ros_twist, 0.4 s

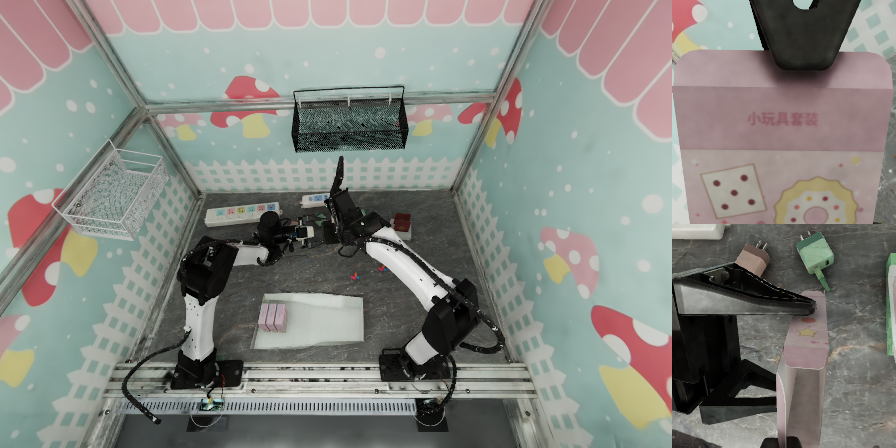R 341 -80 231, 55 31 -77, 24 -95 -21, 3. L 392 -59 166, 7 -100 2, -80 -7 -59, 64. Camera -152 -93 922, 60 0 -80, -3 -100 -2

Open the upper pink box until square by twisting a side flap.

right_twist: {linear: {x: 0.001, y: 0.003, z: -0.001}, angular: {x: 0.06, y: 0.01, z: 0.03}}
right_gripper: {position: 0.001}
left_twist: {linear: {x: 0.001, y: 0.000, z: -0.002}, angular: {x: 0.00, y: 0.00, z: 0.00}}
left_gripper: {position: 0.060}
